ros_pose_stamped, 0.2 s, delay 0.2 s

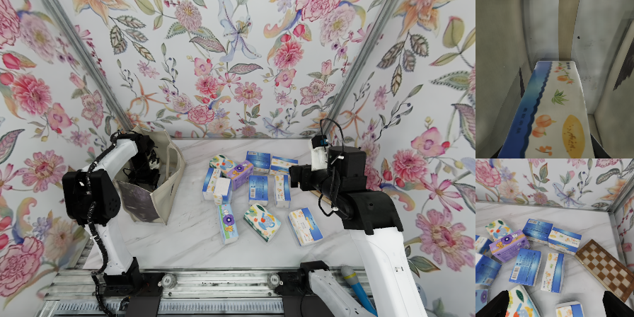R 273 -279 336, 80 8 -60, 9 -100 0, 94. L 344 334 109, -20 11 -97, -10 -99 -9, 57. Camera -59 -61 793, 64 0 -77, 0 -100 0
right_pose: {position: {x: 0.2733, y: -0.2785, z: 0.3357}, orientation: {x: -0.892, y: -0.040, z: -0.449, w: 0.022}}
right_gripper: {position: 0.0942}
left_pose: {position: {x: 0.3443, y: 0.3342, z: 0.1090}, orientation: {x: -0.992, y: 0.046, z: 0.104, w: 0.049}}
left_gripper: {position: 0.0568}

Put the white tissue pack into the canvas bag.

right_pose: {position: {x: 0.2731, y: -0.2785, z: 0.3354}, orientation: {x: -0.892, y: -0.040, z: -0.449, w: 0.022}}
right_gripper: {position: 0.0952}
left_pose: {position: {x: 0.3402, y: 0.3346, z: 0.1103}, orientation: {x: -0.993, y: 0.045, z: 0.101, w: 0.051}}
left_gripper: {position: 0.0717}
